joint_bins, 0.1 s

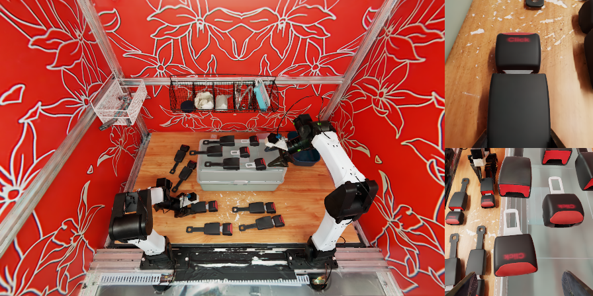R joints 8 104 108 -84 -47 -79, 338 -135 274, 3 74 -67, 100 0 4, 73. L joints 8 91 32 -32 49 92, 217 206 22, 9 -75 -66, -99 -11 -1, 48. Camera -129 66 887, 65 0 -76, 0 -100 0

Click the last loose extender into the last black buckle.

128 127 126 129 128 129 192 128 128 128 128 128 128 172
